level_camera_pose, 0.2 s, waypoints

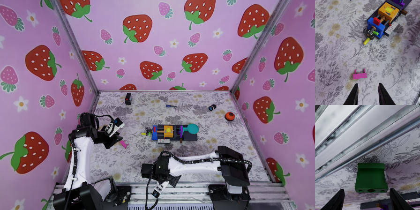R 62 818 203, 17 96 20, -82 2 57, 68. L -207 699 360, 52 74 42, 62 1 -79, 30. Camera 883, 0 77 64, 100 0 0
R516705301517596520418502557068 L448675340552574542562501421030

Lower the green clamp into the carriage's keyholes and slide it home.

R515708303515597521419500558069 L448675340552575542561501421029
